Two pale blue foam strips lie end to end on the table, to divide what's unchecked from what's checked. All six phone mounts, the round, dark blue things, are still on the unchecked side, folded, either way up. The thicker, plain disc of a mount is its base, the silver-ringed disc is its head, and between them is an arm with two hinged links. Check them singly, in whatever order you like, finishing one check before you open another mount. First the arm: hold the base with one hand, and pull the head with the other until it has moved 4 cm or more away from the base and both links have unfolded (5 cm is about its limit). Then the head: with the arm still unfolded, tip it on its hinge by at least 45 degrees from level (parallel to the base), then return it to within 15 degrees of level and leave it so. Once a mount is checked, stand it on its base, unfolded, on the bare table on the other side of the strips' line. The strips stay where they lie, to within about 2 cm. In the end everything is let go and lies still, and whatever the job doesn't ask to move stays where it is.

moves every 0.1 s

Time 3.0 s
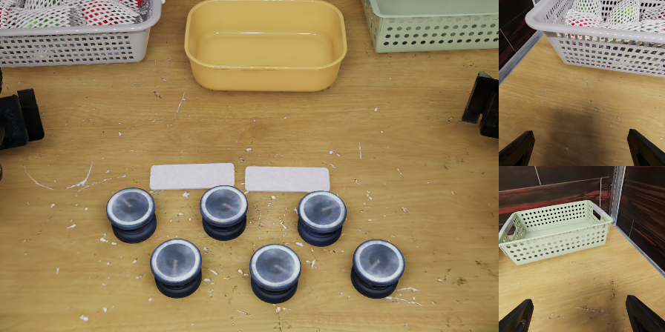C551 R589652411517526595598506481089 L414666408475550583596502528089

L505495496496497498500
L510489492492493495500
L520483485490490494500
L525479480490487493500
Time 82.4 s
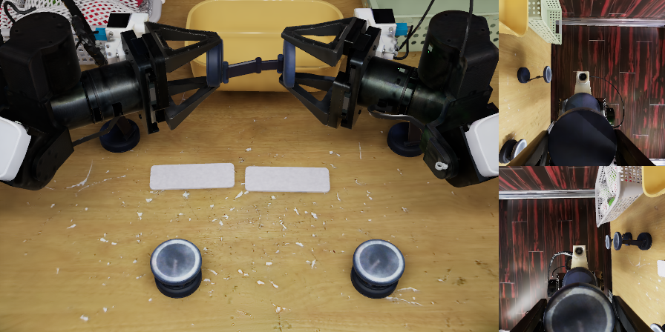C551 R513625394410503543502600498061 L493626389591503541502400503073

R497498500500496500490 L497498509500498500528
R494499496501494500490 L499497506
R493500495501493500490 L500497505
R494502494500494499490 L501498504
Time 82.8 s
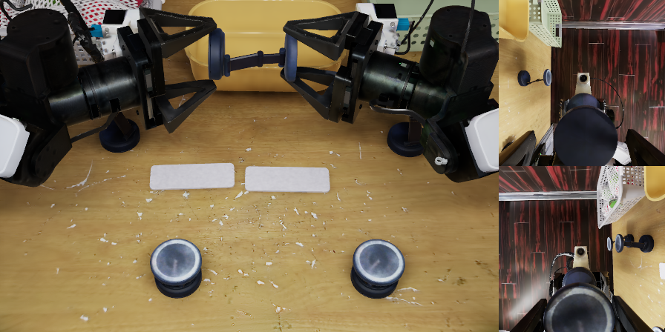C551 R512625395409502542501600498061 L493626390591503542502400503086

R501503496500496499490 L494500502
R508502499 L486502499
R513505503502497494490 L481504495500501506500
R514507506504496490490 L481506489501503511500
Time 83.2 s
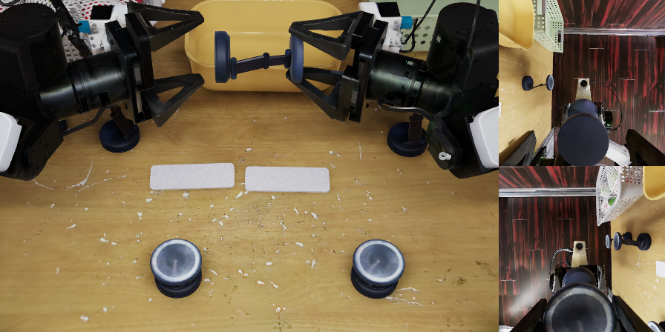C551 R515625396408503540503600499061 L488626393589505545504400504086

R512509506506493483490 L483508482502505516500
R511511504507491479490 L485511479502506518500
R510514501507490476490 L488516478501506520500
R510519499506489475490 L490518478501506521500
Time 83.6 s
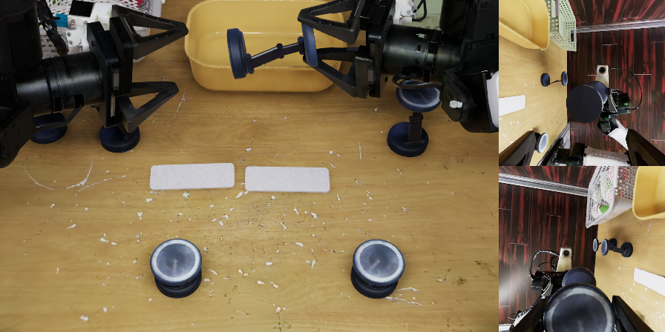C551 R518624401408516536521597511061 L483627389589519543520402501086

R510525497505489474490 L491520476501505521500
R511528496504489474490 L491520476501505521500
R512531495503489474490 L491521476501504521500
R512534495502489473490 L492520477502504521500
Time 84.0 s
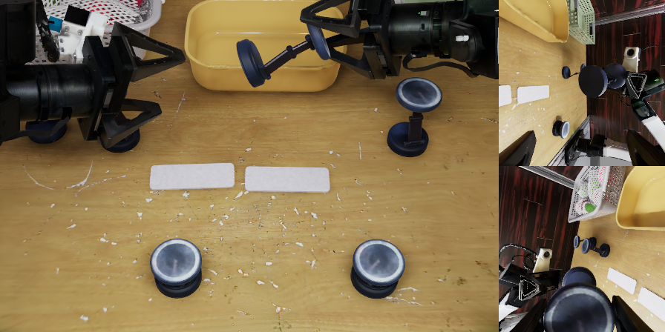C551 R520625404411533531541588524061 L480632383585535540538407500086

R513535495502490473490 L494520477502504522500
R513534495502490473490 L495519476503504522500
R514533495503491473490 L496518476503504522500
R514532495503491472490 L495518477503503521500
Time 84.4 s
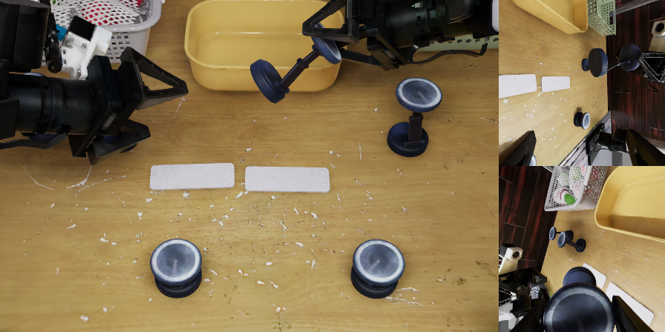C551 R522631406419551528558574534061 L479637377578551537556417497086

R514531495503491472490 L495518478503503521500
R514529495503491472490 L495517479503502521500
R512530494503490473490 L495516480503502521500
R511530492503489473490 L495515481504502521500
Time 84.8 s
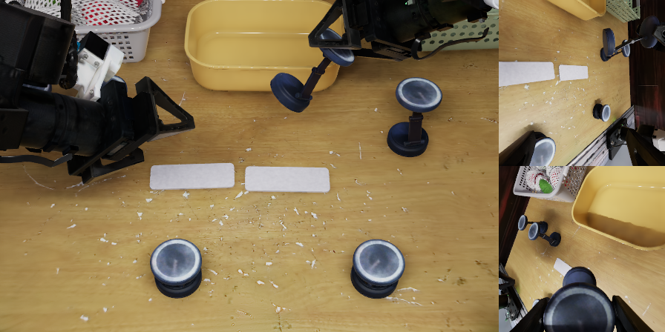C551 R525636409432567528571554545061 L479642371568564535570429494086

R511529493503490473490 L494515482504501521500
R511528494503490473490 L494515482504501521500
R511527494503490473490 L493515483504501521500
R511527494503490472490 L493514484504501521500
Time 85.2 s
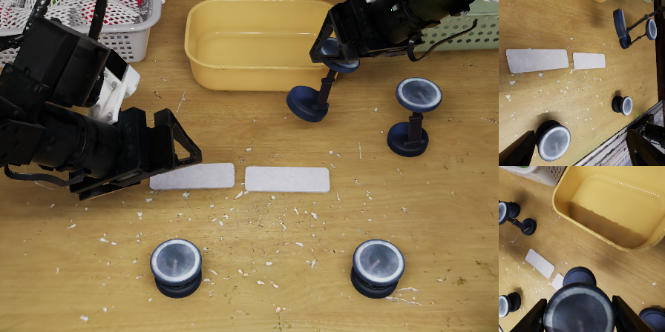C551 R526641410447579529577532555061 L480647364556576535582444489086

R512528494503491472490 L493514484504500521500
R512528493503491472490 L493515485504500522500
R512527494503492474490 L493517485504499522500
R512526494503493475490 L492518486503498522500
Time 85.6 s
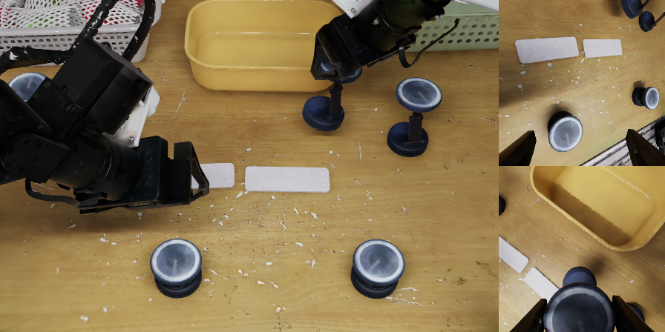C551 R527647411463587532577509563061 L481651359541584535591462483086

R511526495501495482490 L492517487503498521500
R510526495499497488490 L491516488504497521500
R509523493497498492490 L491511493503497515500
R508524490495499494490 L490509493503496514500
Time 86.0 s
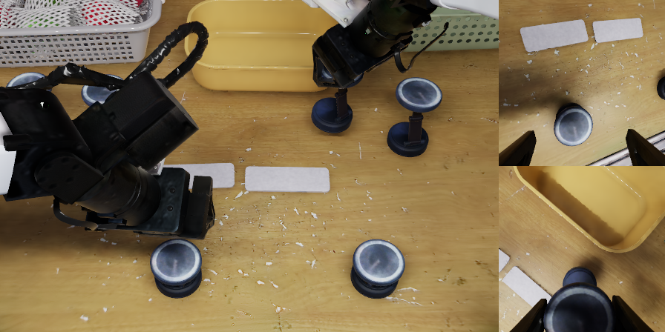C551 R528651412471589535576499565061 L481656355527589536596479480086

R507524489495499495490 L491508494503496513500
R507525489495499496490 L493509493503497513500
R506523489494499496490 L493507494502498510500
R506521489494499496490 L491506496502498509500
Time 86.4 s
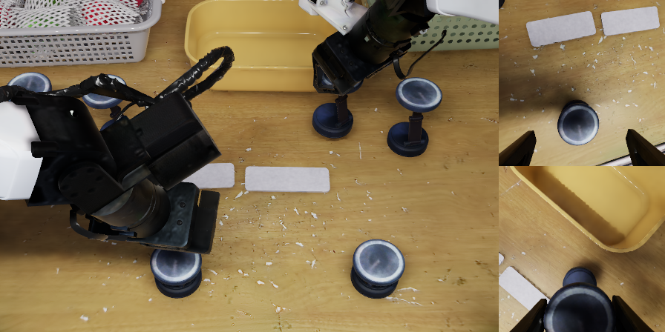C551 R528654413471589535576499565061 L481658353518591538597489480086

R506519489495499496490 L492505497503498509500
R506518488495499496490 L494507496503499510500
R506519488495500496490 L493509495502499511500
R506518487494500496490 L492507496502498510500
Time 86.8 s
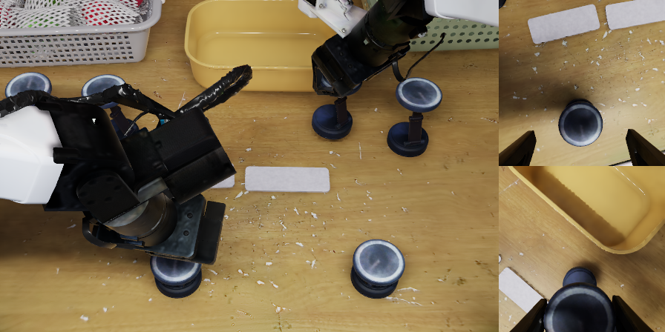C551 R528655413471589536575498566061 L481661352511592539598497479086

R506517487494500496490 L492503498502498507500
R506517487494500496490 L492501499502498505500
R506517487494500496490 L492500499502498504500
R506517486494500496490 L493500499502498504500
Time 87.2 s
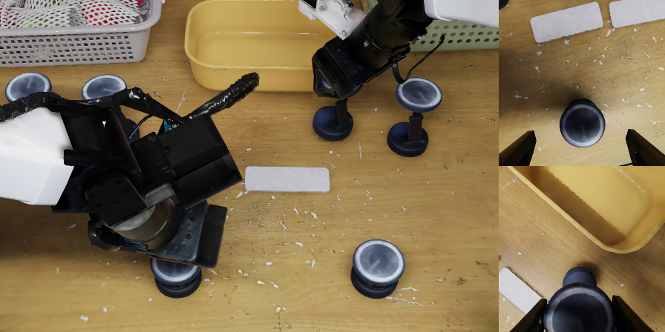C551 R529656412472589535576498565061 L481661352509592539598499480086

R505514488494500497490 L493500498502499503500
R503509491495499498490 L493500499501499503500
R502504494497499499490 L494500499501499503500
R501501496 L495500499
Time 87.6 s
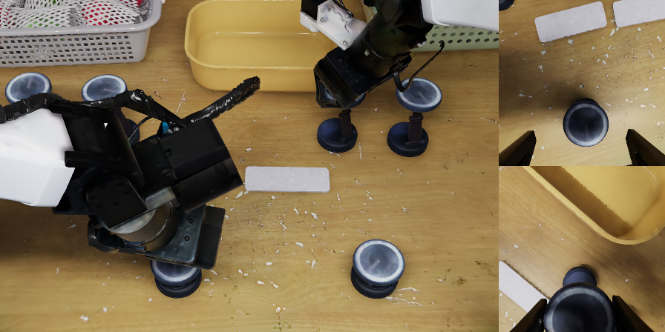C551 R529659411474591532576499566061 L480661351506591540598502481086

R501500497 L497500499
R501500497
R501501497
R501500497
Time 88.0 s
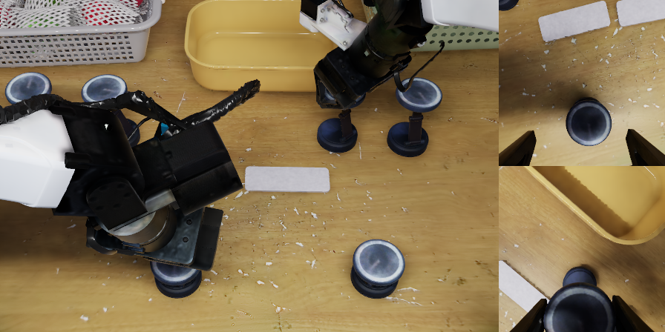C551 R529659411474591532575498566061 L479661351505591541598503481086

R501500497
R501501497
R501501497
R501500497
R500500498
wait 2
R500500499499500500529 L503507500
R500500499499500500529 L506515499
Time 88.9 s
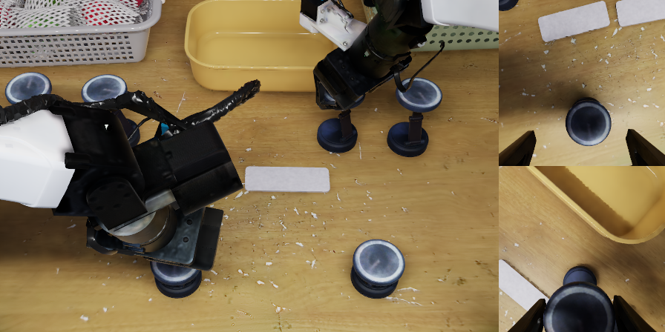C551 R530659409474592530575499566076 L479662351506591541598502481086

R500500499500500500525 L507524499
R498497505503500501500 L505531499
R497496507504500502500 L503533500
R497496507504500502500 L504530501
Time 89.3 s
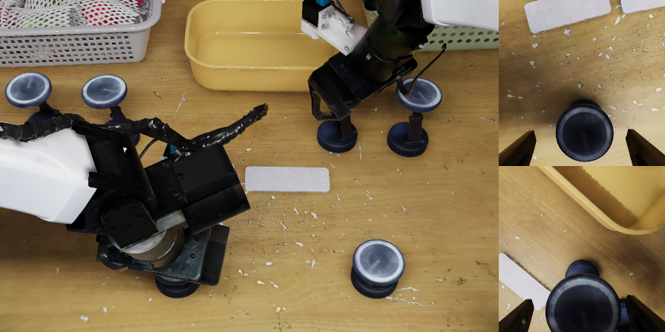C551 R530660408475593528575500566088 L480669351504592540598504481086

R497496507503500501500 L504523501
R498497505 L503517501
R499498503 L502511501
R499498503 L501509501
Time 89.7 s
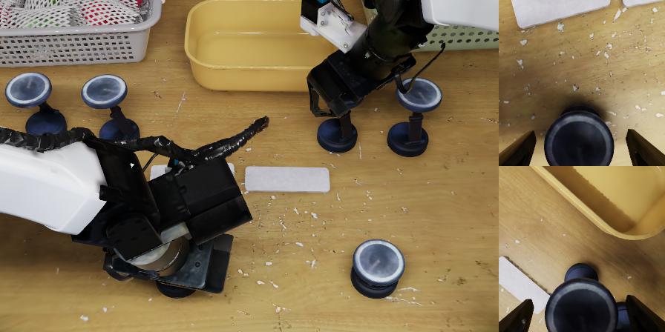C551 R530659409474592530575499566088 L482673351506591541598502481086

R499498502 L499509500
L497509500
L496508499500500502460
L496508499499500502460
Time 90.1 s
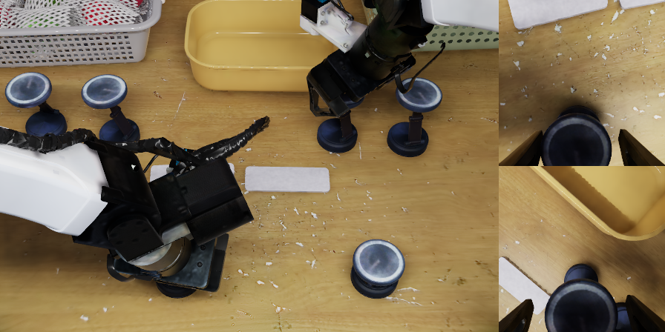C551 R530659409474592530575499566088 L482673351507591541598501481066

L495508499499500502460
L497507498499500501460
L497507498499500501460
L497507498499500501460
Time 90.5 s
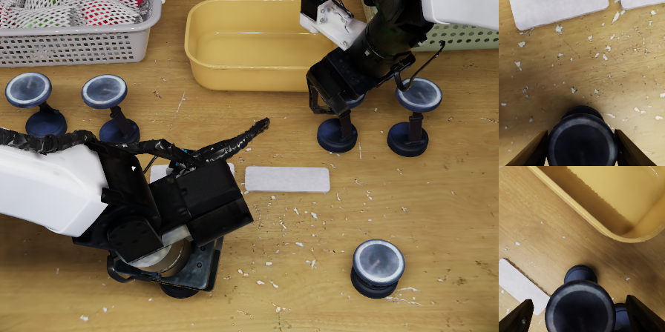C551 R530659410474592531575499566088 L482673351507591542598502481061

R500496499 L497500499498499496490
R500490499 L498493500497499490490
R500485498 L500482503496498482490
R501483496 L503473507495498477490
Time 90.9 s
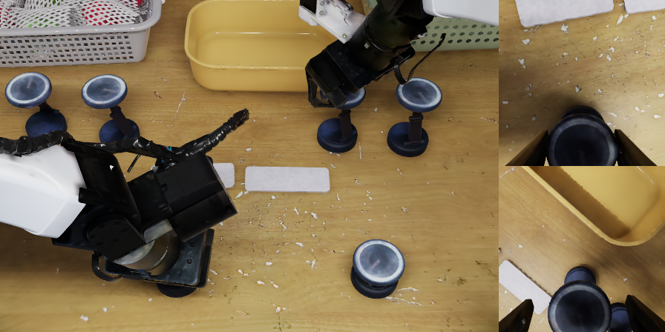C551 R529656411474591531575499566088 L480672352513591540599493484061

R501482494497502505500 L509464513496499474490
R500480492495504510500 L516460516498501471490
R498478491494506516500 L517462518498502471490
R497476492492508521500 L518463518499503471490
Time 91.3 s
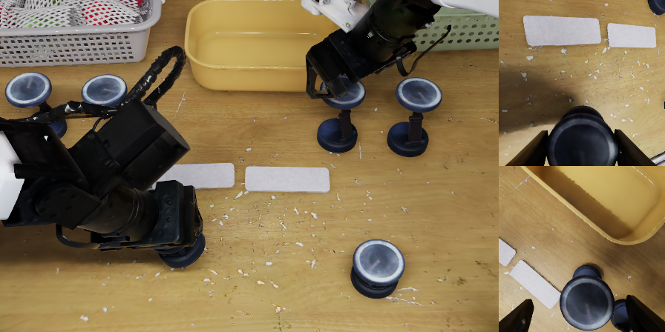C551 R528651410467590529577508564088 L480663357533586539594468492061

R497476491491509523500 L519462519499503470490
R494477490490508525500 L522460521500504469490
R492477488490508526500 L523458522501504468490
R490478487490508527500 L524456523502504467490
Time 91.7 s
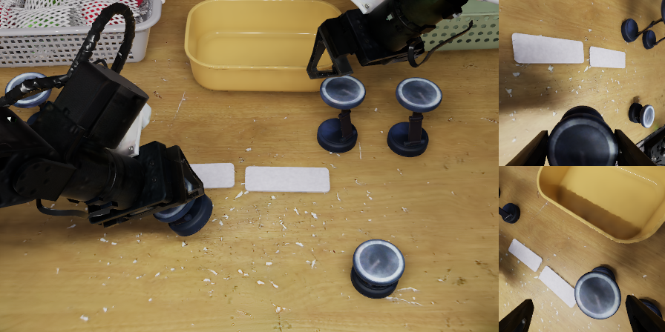C551 R528644409451583526579529554088 L482657364550578538584446498061

R490480486490508527500 L524454524503504466490
R490482486490508527500 L524451525504503465490
R490481487490507527500 L524450526504503465490
R489480488491507527500 L524450527503503465490
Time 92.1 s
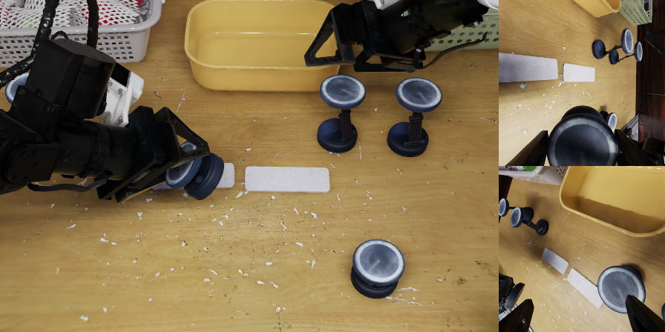C551 R526640406435572524574552543088 L485650372568563539567426502061

R488480488491508527500 L523450527504503465490
R488480487491508527500 L522448527504502464490
R489479488492508527500 L522446527505502464490
R489478490493508527500 L522444528506502464490
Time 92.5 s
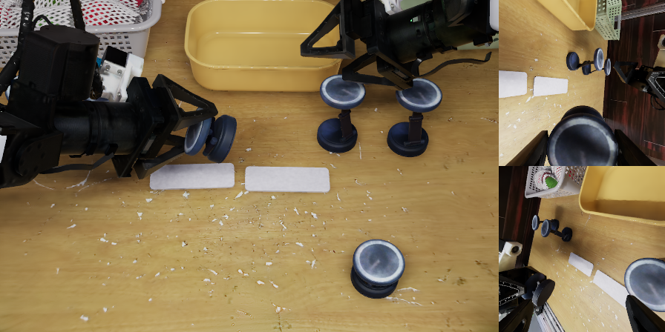C551 R523636402422558524563572529088 L489644381580544540545411509061

R489479491493508527500 L521443528507502464490
R489478491493508528500 L520441528508501464490
R488478492494508528500 L519444522509501467490
R488477492495508527500 L518445517510501469490
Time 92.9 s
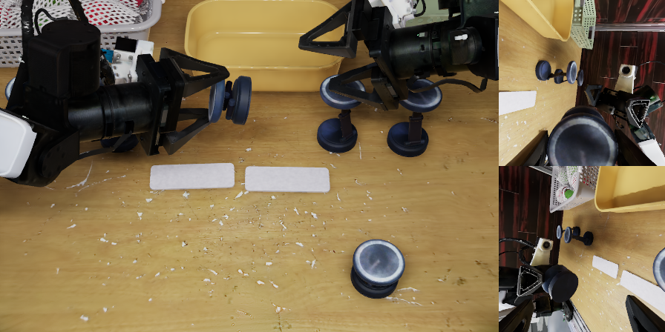C551 R521634399413541528546588514088 L495639390587524544520403514061

R488476493495508527500 L513449510511502476490
R485475492496508527500 L508454504512503483490
R489477494499505521500 L505459500512503488490
R491477495500505519500 L504465498511503491490
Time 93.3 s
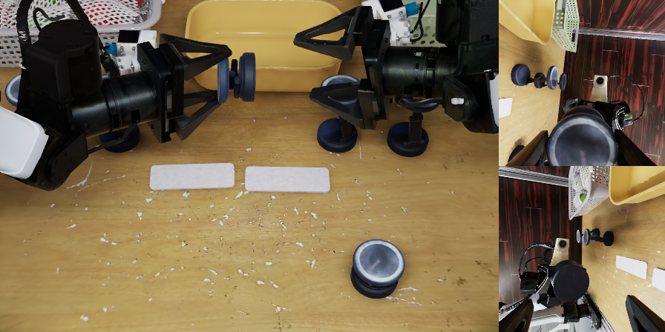C551 R518632397409524532527596503088 L496634392588512546507401512061

R493476498502506517500 L504470498510503493490
R492482495501506517500 L504473497510503494490
R495486497501505512500 L503476497509503495490
R497488499501505511500 L503480498507503496490
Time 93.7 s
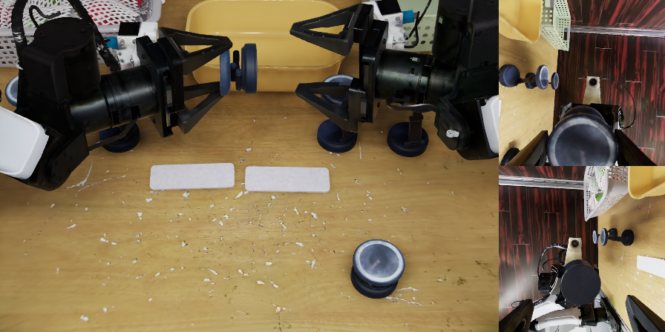C551 R515627395407512535513599500088 L497631392589507545504400508061

R497492501501506510500 L502485499505502497490
R495497498499506510500 L501488500504501498490
R495499498499505509500 L500492501
R498497500500505507500 L500496501
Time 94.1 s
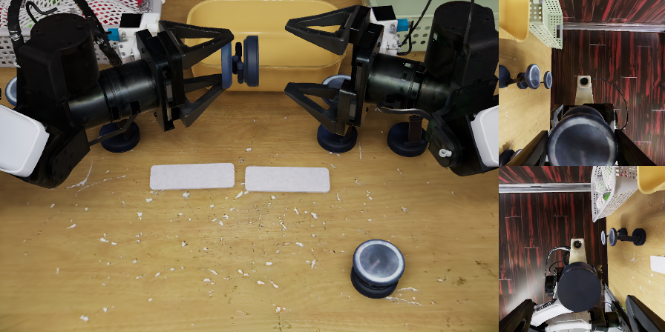C551 R513626394408506538505600497088 L497628392590503543502400504061

R501497502502504504500 L499498501
R503499501502504502500
R503501500502503501500
R503503500
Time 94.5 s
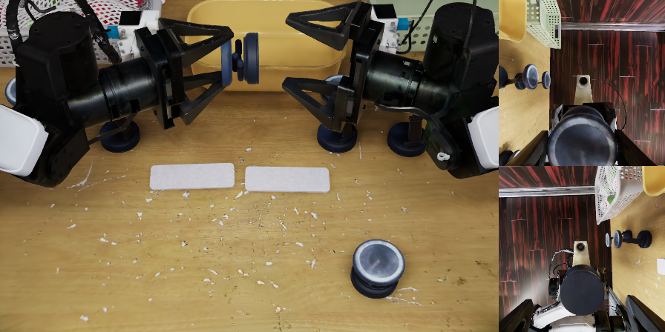C551 R513625395408503540502600497088 L497627392590502543501400503061

R503503499 L500502501
R502503499 L500502501
R501502500 L500502501
L500502501
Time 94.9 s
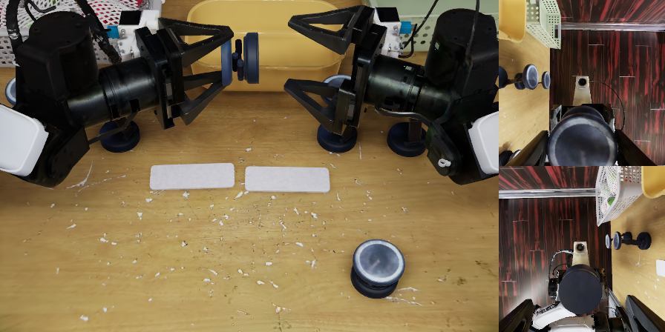C551 R514626394409502541501600498088 L497627392590502543501400503061

L500502501
L500502501
L500502501
L500503500
L500503501
L499502501
L499502501
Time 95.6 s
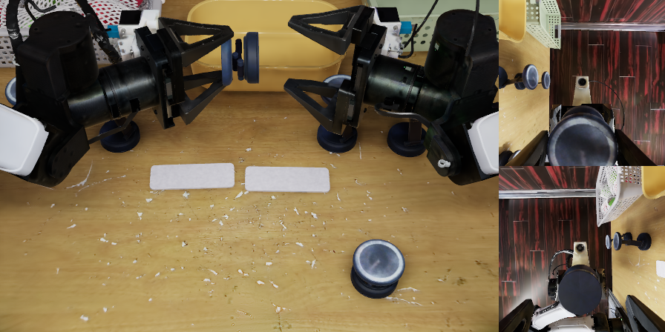C551 R514626394409502541501600498088 L497627392590502543501400503061

L500502500
hold
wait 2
R493500500
R486500500
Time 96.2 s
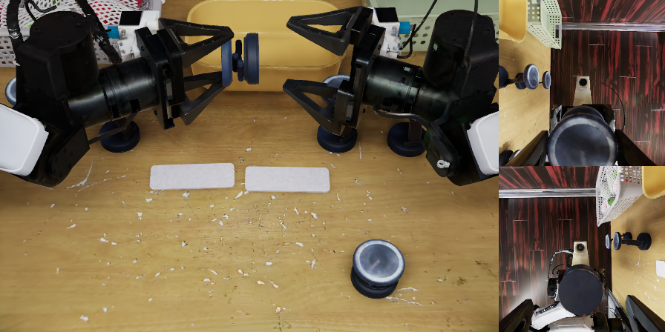C551 R513626394409502541502600498088 L497627392590503543501400503061

R480500501
R479497504
R479493507
R480491508502503500500
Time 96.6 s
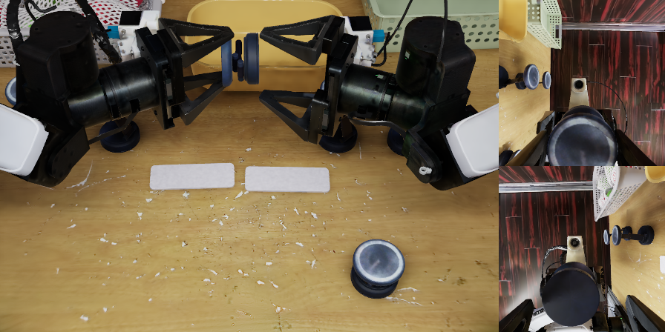C551 R505628392408504539503600497088 L497627392590503543501400503061

R485491509502503500500
R490493509501503500500
R495494509
R496494507
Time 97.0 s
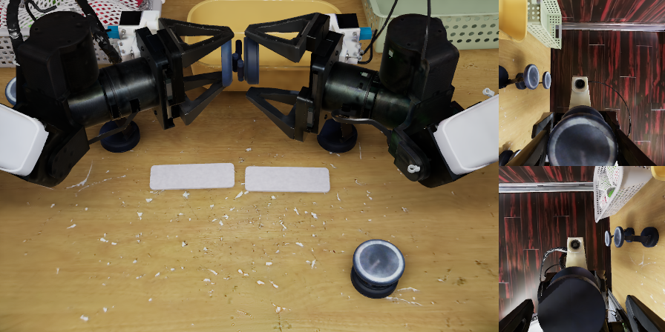C551 R502628393408504540503600497088 L497627392590503543501400503061

R497493506
R498493506
R498493505502501501460
R498493505502501501460
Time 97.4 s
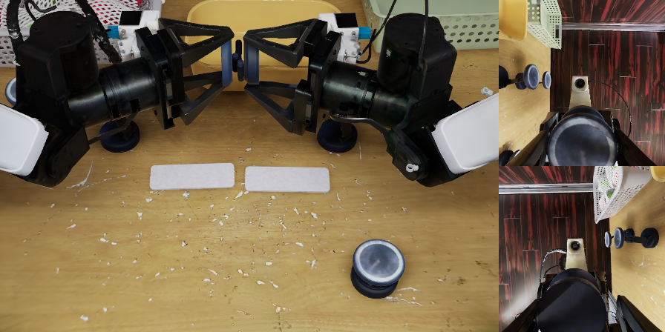C551 R502627394409504541503600498064 L497627392590503544502400504061

R499493504501500501460
R499497502500500500460
R499498502500500500460
R500498501500500501460
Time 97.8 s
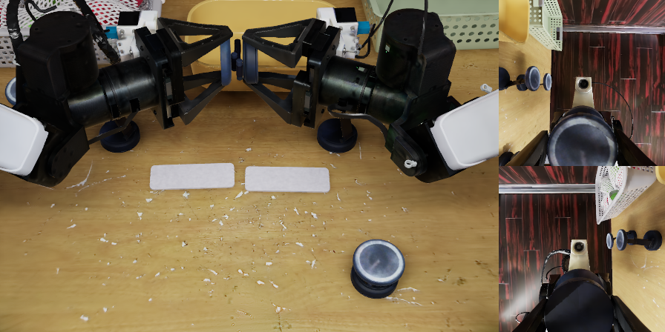C551 R501626394409503541503600499058 L497627392589503545502400504061

R502499500 L498500496500503500490
R503499499500499501490 L495500494500504500490
R507499498 L487500493500505500490
R512499499 L480500492500505500490
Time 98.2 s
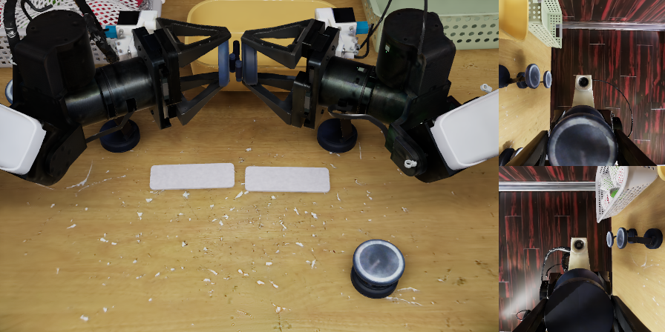C551 R501626393408503539503600499058 L496627391591503542502400503061

R515499499 L473500494
R520499501 L470500497499500500490
R521499502 L472500500499497500490
R520499500 L473499504499495500490
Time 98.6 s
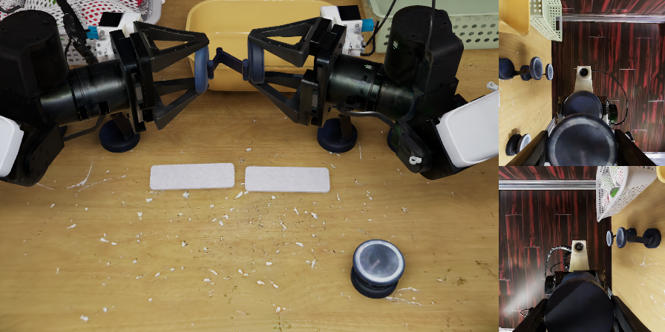C551 R503626394407503538503600499058 L490627389593503537502400503061

R517500500 L477500508499493499490
R517500501499503501490 L480500509499493499490
R519501506499511501490 L481500515499486499490
R521501511499518501490 L479501520499480499490
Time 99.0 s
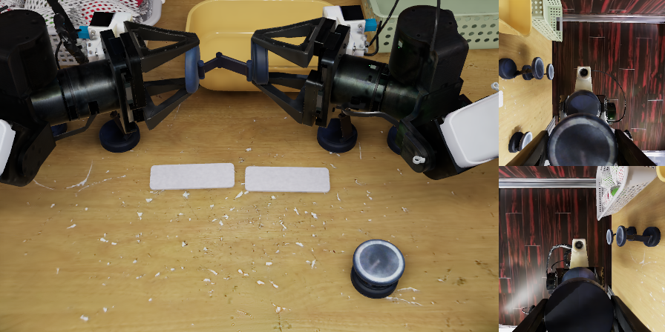C551 R504626393408503538503600499058 L488627389593503537502400503061

R523501512499526501490 L477501524499472499490
R524501512499531501490 L476501526499466499490
R525502508499534501490 L475501525499463499490
R525503507498535501490 L474502525499462499490
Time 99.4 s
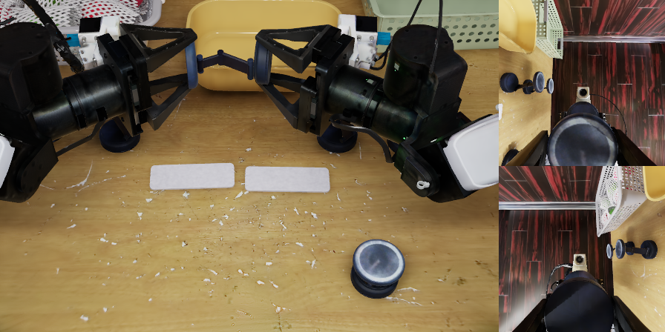C551 R506625393417502556503600500058 L487626391584502554501400503061

R523504504498534501490 L473503524498462500490
R522504503498533501490 L473504522498462500490
R519505501498528501490 L475505518498467500490
R517506500498522500490 L477506516498472500490
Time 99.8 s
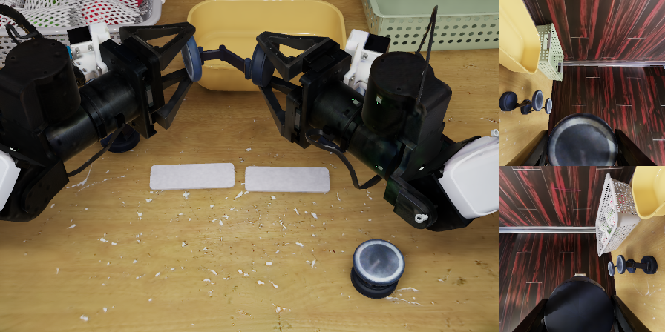C551 R506624391432501574502600500058 L487625392570502571500400502061

R515507500498517500490 L479507513498477501490
R515506500498513500490 L480507512499481501490
R513506499498508500490 L482507509499485501490
R510507497498505500490 L484507507499488501490
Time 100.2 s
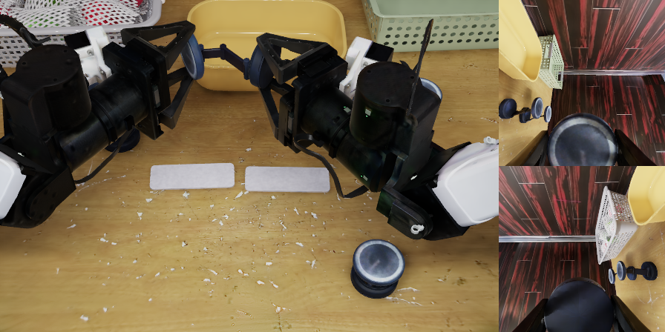C551 R507624390439501579502600500058 L487625393565502576500400502061

R507507495498503500490 L486507506499490501490
R505507493 L488507505499491502490
R505506494 L488507505499491502490
R505506494 L487507505499492502490
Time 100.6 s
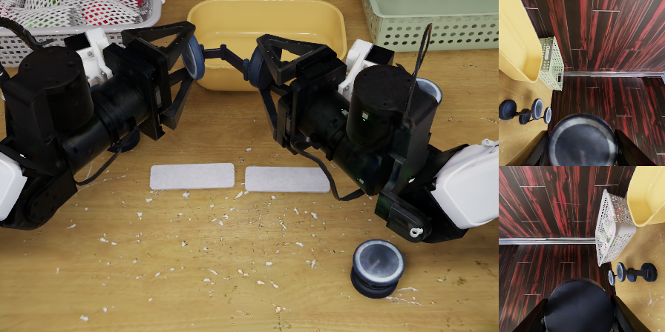C551 R507624390440501580502600500058 L487626393564502577499400503061

R505507495 L487507505499492502490
R505506495 L487507505499492502490
R505506495 L487507505499492502490
R505507495 L487507505499493502490
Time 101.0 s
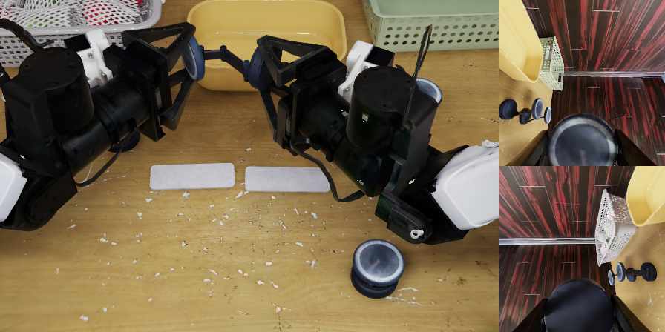C551 R507625389440502580502600499058 L487626392564502577500400503061

R505506496 L488506506499493502490
R504504498 L488505508499492502490
R504503499 L487503509500492501490
R503502500 L487503509500492501490
R503502500 L487503509500492501490
R498502496499492499490 L493502505500499501490
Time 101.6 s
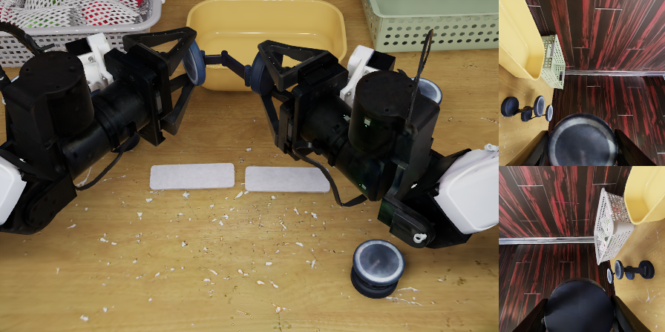C551 R507625389440502580502600499058 L487627392564503577500400504061

R492502491500485499490 L499502501500506501490
R490502490500477499490 L502502499501513502490
R489502490500473500490 L505502497501518502490
R491501493500471500490 L506501495501522501490
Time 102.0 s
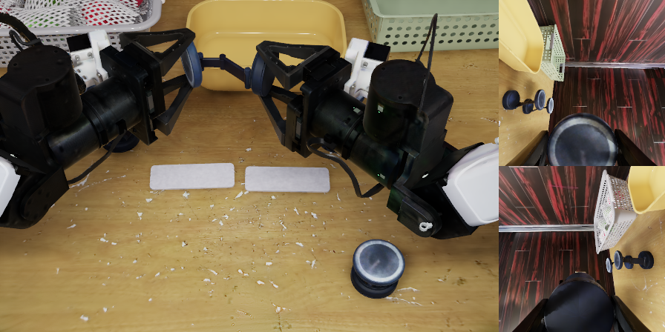C551 R506626389428503569503600498058 L487627391572503569500400504061

R493501495500471500490 L508501495501524501490
R494499498500472500490 L508500494501525501490
R494497500501472500490 L508497493502525501490
R496496503501476500490 L506496494502523500490
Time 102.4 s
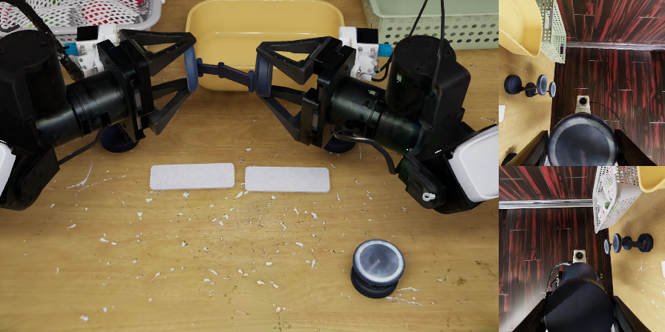C551 R506627390414504550503600497058 L487628390584504554501400505061

R498496507502479500490 L506496494502521500490
R501496510502487501490 L504496498502515500490
R503496513502493501490 L502496502502510500490
R503496510502498501490 L502495502502506500490
